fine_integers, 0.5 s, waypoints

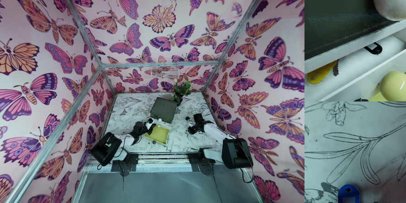R 225 -275 23, 23 11 -97, 46 -89 1, 38. L 248 62 99, 51 -80 -31, -84 -54 3, 0. Camera -113 69 877, 63 1 -77, -1 -100 -3
22542,-27466,2289,-29775,-7289,-3871,3773,24752,6154,9923,19044,-10113,13594,0

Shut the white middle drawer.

22365,-27269,2001,-29736,-7340,-3733,3808,27221,5297,11572,18593,-9980,14264,0
